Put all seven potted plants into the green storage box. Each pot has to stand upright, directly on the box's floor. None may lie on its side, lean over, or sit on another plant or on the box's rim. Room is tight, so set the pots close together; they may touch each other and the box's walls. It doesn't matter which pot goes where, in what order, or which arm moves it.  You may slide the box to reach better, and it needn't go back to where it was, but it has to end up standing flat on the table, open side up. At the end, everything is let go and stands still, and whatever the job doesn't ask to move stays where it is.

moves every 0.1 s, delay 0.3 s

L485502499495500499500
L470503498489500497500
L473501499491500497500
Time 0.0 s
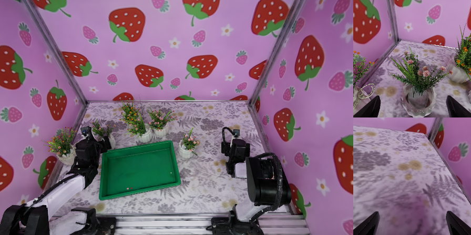C550 R576708376529547583596480478092 L397683368472533590595499530091

L475495501488503496483
L476497501484505495483
L467499500480505494470
L464504498477504493478
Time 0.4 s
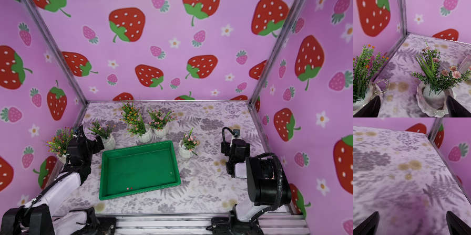C550 R576708376529547583596480478092 L387685366469542585594500535088

L470512495474506492468
L474514494474507491478
L484511494481507493489
L488511493484506494495
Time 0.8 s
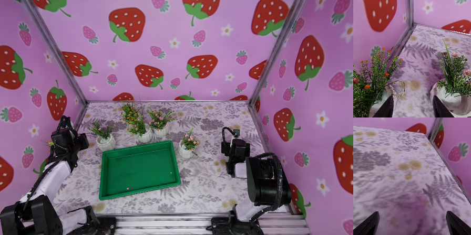C550 R576708376529547583596480478092 L374684367470558576593500536050

L490511493487506495495
L487508496489504496500
L486505498491503497500
L492501499495503497500
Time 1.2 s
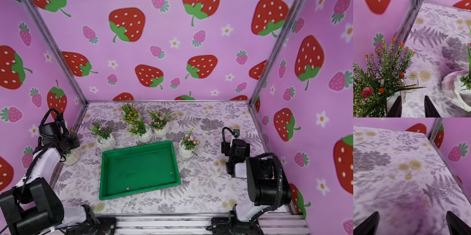C550 R576708376529547583596480478092 L367688365477574563594501533031

L496501501497503498500
L498502501498502498500
L498503503
L496503503499501499500
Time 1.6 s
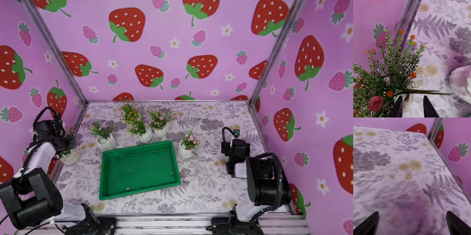C550 R576708376529547583596480478092 L363691364480580556595501532029

L495503504
L495503504499501499500
L496501504
L496498504
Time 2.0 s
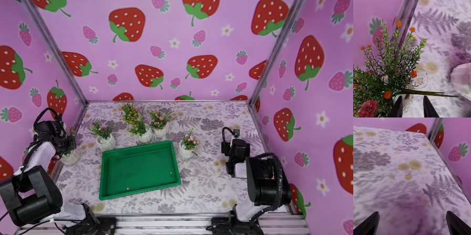C550 R576708376529547583596480478092 L363693364482582554595501531029

L496494504
L496493504
L496493505
L497493505
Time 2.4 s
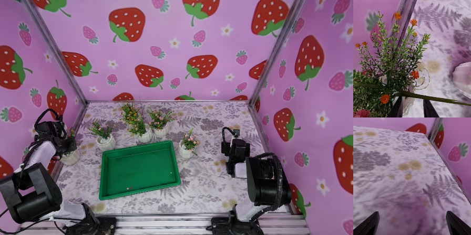C550 R576708376529547583596480478092 L362696363483584552595501531029

L498494504
L499497502
hold
hold
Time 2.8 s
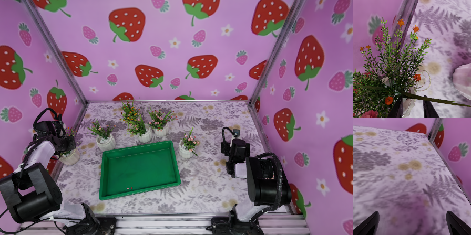C550 R576708376529547583596480478092 L362694364482583553595501531029

hold
hold
hold
L499508500
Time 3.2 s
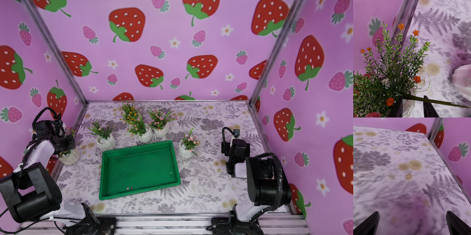C550 R576708376529547583596480478092 L361694365483583553595500530029

L499515501500501500500
L499517501
L500520499
L501520498
L501518498
L501517499
L501516499
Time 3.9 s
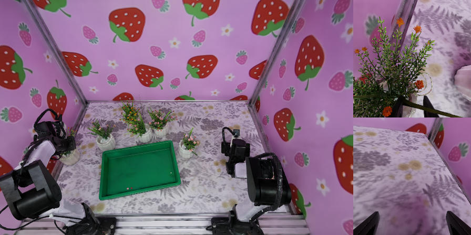C550 R576708376529547583596480478092 L361697365484583553596500529029

L501516499
L501516498
L502514497
L502511497
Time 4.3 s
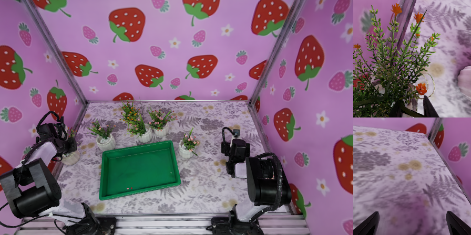C550 R576708376529547583596480478092 L361700365484583553596500529029

L502509497
L502508497
L502509497
L503509496
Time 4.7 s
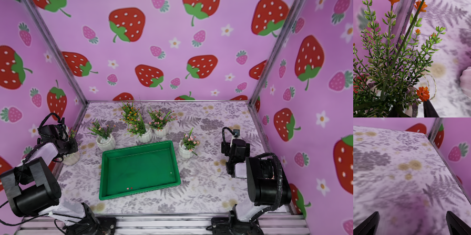C550 R576708376529547583596480478092 L361702366484583554596500529029

L502507497
L501504498
hold
hold
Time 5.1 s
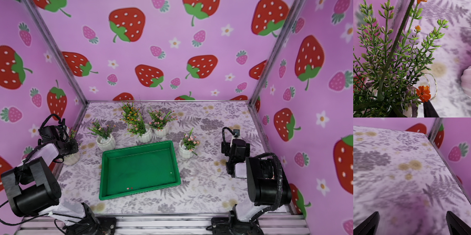C550 R576708376529547583596480478092 L361703365484583554596500529029

hold
hold
hold
L500500500500500500472
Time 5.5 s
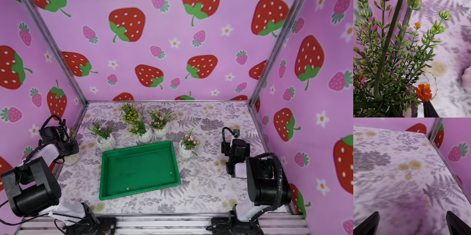C550 R576708376529547583596480478092 L361704365484583553596500529029

L500500500500500500472
L500500500500500500489
L501500500500500500492
L501500500500500500492
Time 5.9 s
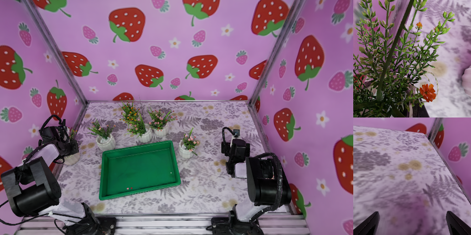C550 R576708376529547583596480478092 L361704365484583554596500529011

L500500500500500500492
R500485500 L500493500
R500470500 L500485500
R500466501 L500483500
R500452504500499500500 L511469499500502500492
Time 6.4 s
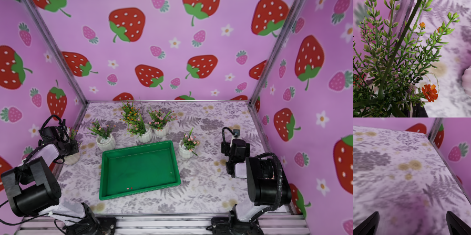C550 R576708376529548583596480478092 L361704365484583554596500529010

R499451501496499501500 L520455499501505501492
R488457498492497501491 L531450499503507502492
R478465495490496502491 L538448502505509503492
R471480492486495503495 L540452502506509503492
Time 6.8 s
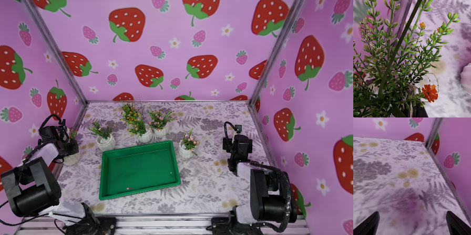C550 R576697376529546584596481478092 L362704363486585551596499529010

R479496490486498502500 L526462502505505503492
R477497489487499502488 L524465500505505503492
R471494489487499502488 L526464498505506503492
R462487491488497503493 L533460497506508503492
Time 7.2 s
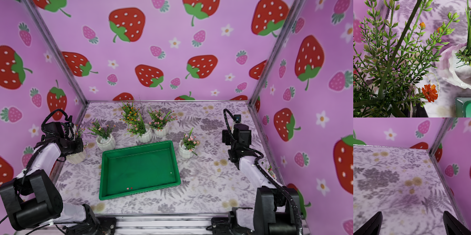C550 R569683377523550583597481485083 L375695361492585551598499518010

R474486494492499502500 L525462500507506503492
R476492493490500502488 L524463497507505503492
R473499490487500502488 L525464495506506502492
R462496492485498502494 L533461492506508502492
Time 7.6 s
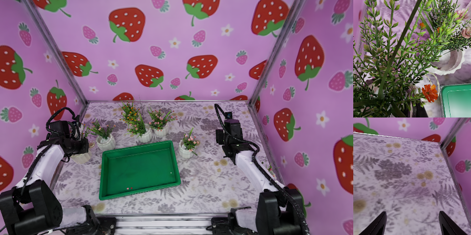C550 R558681376517560578598482492072 L385691359497586551600498509010

R473495493490499502500 L525464496507506502492
R475497492489500502488 L524463493507506502492
R473500490487499501488 L524463490507507502492
R463497492485498502493 L531461486506509502492
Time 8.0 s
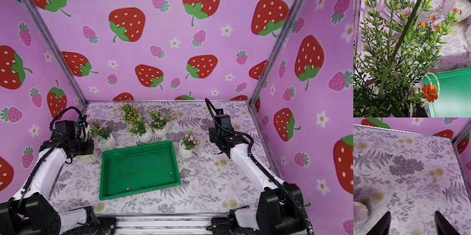C550 R549679375513567573599483498060 L393687356501586551600498502010

R472497493489498501500 L524464492507507502492
R474499491488499501488 L522465489507507501492
R471501488487498502488 L523466486506507501492
R460500490485496503494 L529464480506509501492
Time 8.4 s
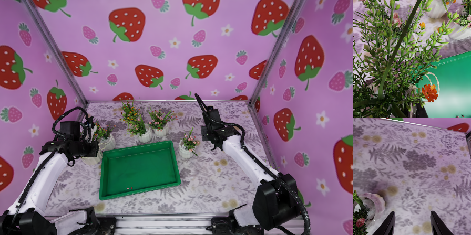C550 R536677374508576565599486505048 L404681351507586551599498489010

R470499491489497502500 L523465487507507501492
R472501490488498502492 L520466484507506501492
R470504488486498502492 L520468481506506500492
R459503489485496502495 L525467475506508500492
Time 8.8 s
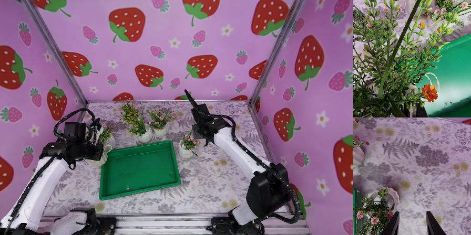C550 R526676373504582557599489510037 L413677345513586550598498478010

R469503490488497502500 L519469482507505500492
R472509488488497502500 L516469480506504500492
R473513487488498501500 L516471478506504500492
R464516490487497502500 L520470471506506500492
